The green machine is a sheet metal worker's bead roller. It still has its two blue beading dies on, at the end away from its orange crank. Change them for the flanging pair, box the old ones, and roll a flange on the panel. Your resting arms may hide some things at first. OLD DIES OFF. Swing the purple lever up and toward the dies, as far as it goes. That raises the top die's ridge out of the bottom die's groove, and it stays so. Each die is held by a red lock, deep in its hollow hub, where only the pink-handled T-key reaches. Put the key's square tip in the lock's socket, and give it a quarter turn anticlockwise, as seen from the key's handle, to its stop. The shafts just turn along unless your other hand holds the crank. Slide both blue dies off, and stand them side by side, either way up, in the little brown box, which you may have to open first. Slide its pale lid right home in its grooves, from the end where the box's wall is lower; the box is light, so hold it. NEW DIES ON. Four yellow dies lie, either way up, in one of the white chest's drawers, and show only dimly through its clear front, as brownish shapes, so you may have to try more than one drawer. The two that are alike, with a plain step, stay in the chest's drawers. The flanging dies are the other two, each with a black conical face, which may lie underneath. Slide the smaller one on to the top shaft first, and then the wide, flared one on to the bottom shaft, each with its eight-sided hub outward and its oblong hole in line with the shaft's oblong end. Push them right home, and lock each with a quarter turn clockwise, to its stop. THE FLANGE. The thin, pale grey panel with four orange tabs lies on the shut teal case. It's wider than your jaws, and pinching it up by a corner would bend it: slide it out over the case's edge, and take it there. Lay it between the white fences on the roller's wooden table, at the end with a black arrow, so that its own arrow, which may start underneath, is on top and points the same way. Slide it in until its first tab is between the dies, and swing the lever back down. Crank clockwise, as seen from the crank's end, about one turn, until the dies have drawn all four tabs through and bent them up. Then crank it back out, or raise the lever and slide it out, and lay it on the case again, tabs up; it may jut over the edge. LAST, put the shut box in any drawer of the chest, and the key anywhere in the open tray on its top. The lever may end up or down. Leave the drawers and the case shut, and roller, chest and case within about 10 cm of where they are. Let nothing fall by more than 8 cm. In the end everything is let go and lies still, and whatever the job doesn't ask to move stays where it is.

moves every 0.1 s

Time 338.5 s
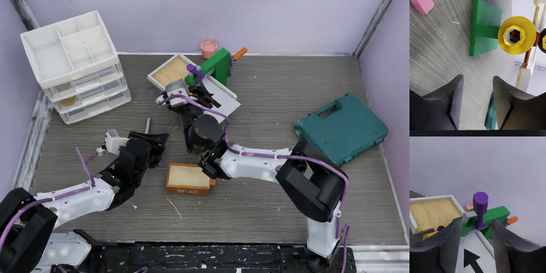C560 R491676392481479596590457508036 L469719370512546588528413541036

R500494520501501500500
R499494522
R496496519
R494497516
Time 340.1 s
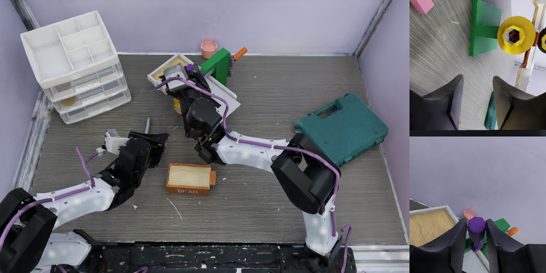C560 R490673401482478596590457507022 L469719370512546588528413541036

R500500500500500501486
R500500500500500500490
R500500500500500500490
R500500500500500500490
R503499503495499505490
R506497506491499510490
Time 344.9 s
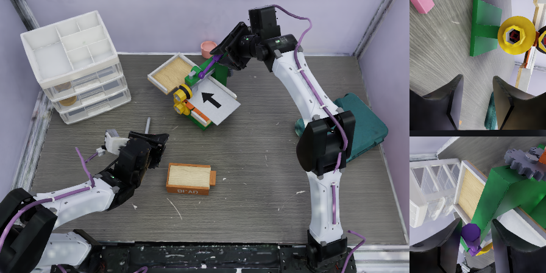C560 R510687423450561562562575477036 L469719370512546588528413541036

R501494498
R500494497
R499494497
R507484486
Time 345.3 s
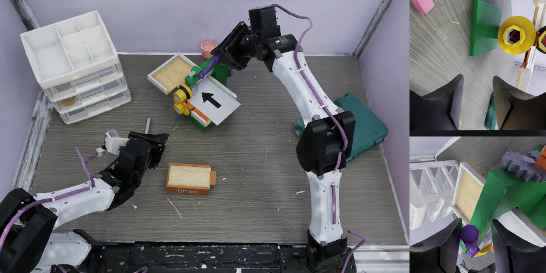C560 R510687423451561562563574478036 L469719370512546588528413541036

R516475476
R527469476501501501500
R534468483501502502500
R538487503501507503500
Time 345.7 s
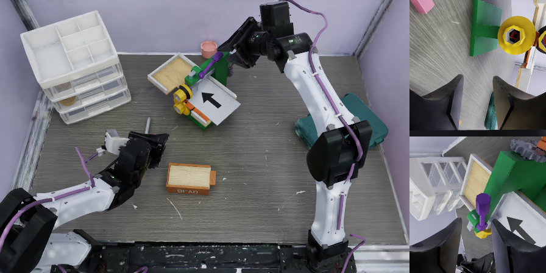C560 R516675416451557566562576480036 L469719370512546588528413541036

R539512516498512503500
R533534524495515504500
R527539529496517505500
R525535531500519507500
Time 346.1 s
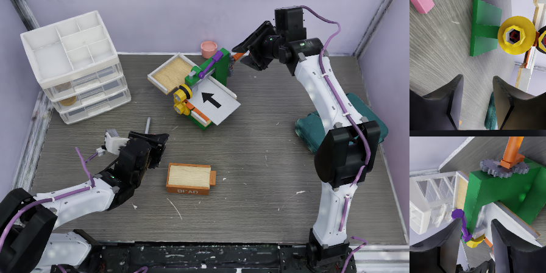C560 R526683420458560569559575470036 L469719370512546588528413541036

R527533532502520507500
R522523526502516506500
R520515525504515506500
R517510526506514506500
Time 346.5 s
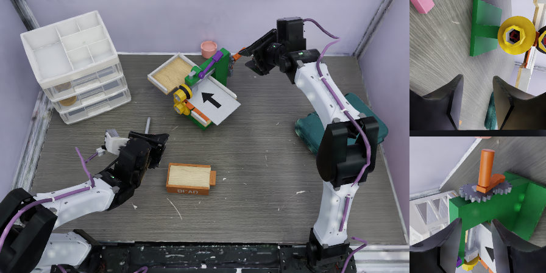C560 R531691425466558574552577463036 L469719370512546588528413541036

R517517524504513506500
R515515519502511505500
R511512520502508504500
R506514520501506503500
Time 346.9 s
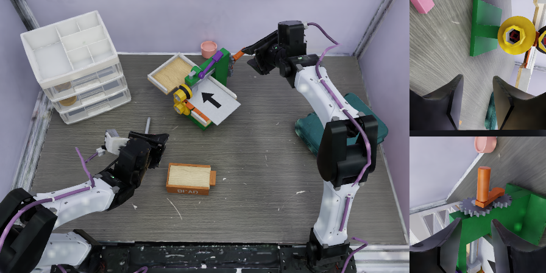C560 R533692429470555578547580462036 L469719370512546588528413541036

R504518519500504503500
R503522519499504502500
R502523520498504502500
R502520520499504502500
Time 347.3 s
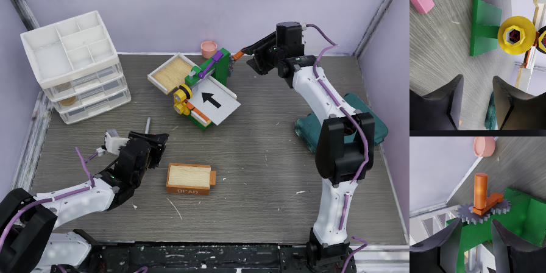C560 R533695431471555579546580461036 L469719370512546588528413541036

R501516520499503502500
R501514518500503502500
R501513516500502502500
R502513512499502502500
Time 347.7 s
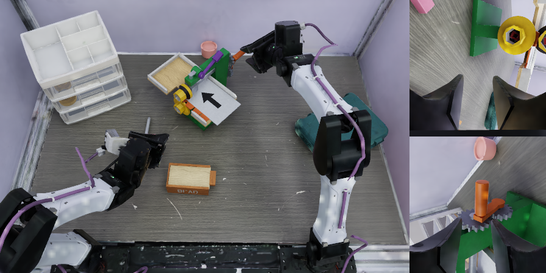C560 R533696433472554579545580461036 L469719370512546588528413541036

R502513511499502502500
R502512511499502502500
R502512511499502502500
R502512509
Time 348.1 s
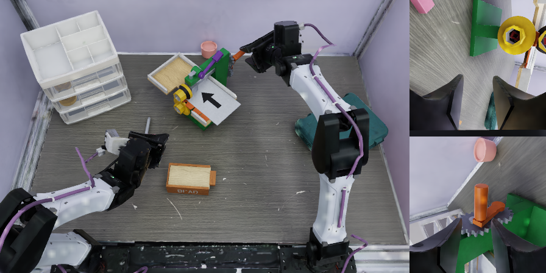C560 R533698435472555579544580460036 L469719370512546588528413541036

R502508506
R503502503
R503497502
R502495501
